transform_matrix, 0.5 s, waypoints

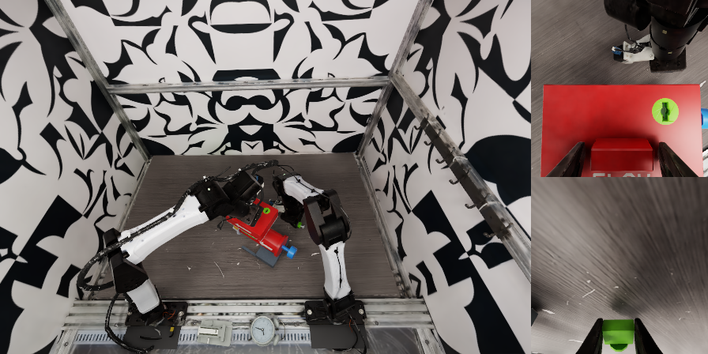R 329 -201 26, -16 -24 -96, 84 -54 0, 25. L 268 -24 233, 40 -26 -88, -54 -84 0, 63. Camera -133 -87 921, 62 1 -78, 0 -100 -2
right matrix: 0.512 0.845 -0.155 0.329 0.809 -0.535 -0.242 -0.201 -0.288 -0.001 -0.958 0.026; gripper: 0.025
left matrix: 0.738 -0.544 0.400 0.268 -0.479 -0.839 -0.257 -0.024 0.476 -0.002 -0.880 0.233; gripper: 0.063

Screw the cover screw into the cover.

right matrix: 0.561 0.824 -0.081 0.332 0.807 -0.566 -0.168 -0.196 -0.184 0.028 -0.982 0.149; gripper: 0.000
left matrix: 0.658 -0.615 0.433 0.265 -0.498 -0.788 -0.362 -0.009 0.564 0.023 -0.825 0.273
